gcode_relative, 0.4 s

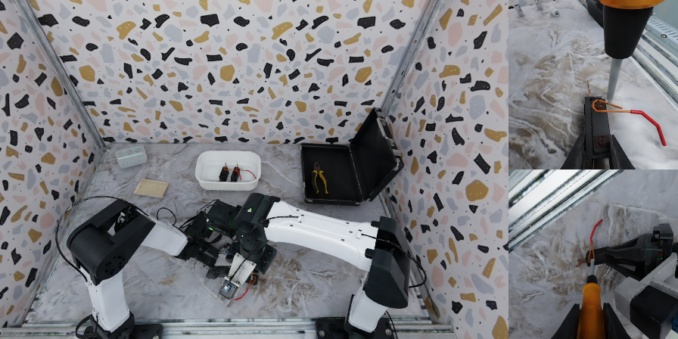R 135 -32 157, 0 0 -100, 54 84 0, 20. L 162 -4 29, -32 -82 -48, -92 38 -3, 24. Camera -145 -12 855, 66 -4 -75, -3 -100 3

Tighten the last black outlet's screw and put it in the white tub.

T1 G91 G1 X-0.4 Y-0.1 Z-0.6 A0.1 B-0.1 C0.0 S0.0
T2 G91 G1 X0.0 Y0.0 Z0.0 A0.0 B0.0 C0.1 S0.0
